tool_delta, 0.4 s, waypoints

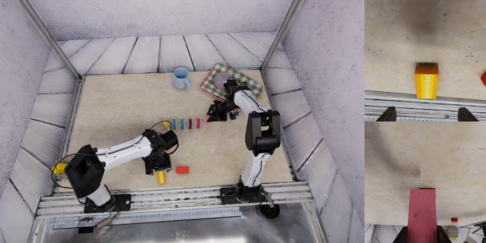R 139 877 497, -57 82 -2, 6 2 -100, 27. L -101 895 226, 5 97 -26, 98 0 19, 60. Camera 955, 0 88 48, 100 0 0

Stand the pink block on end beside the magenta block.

R501504502498500501490 L499501498500501501501
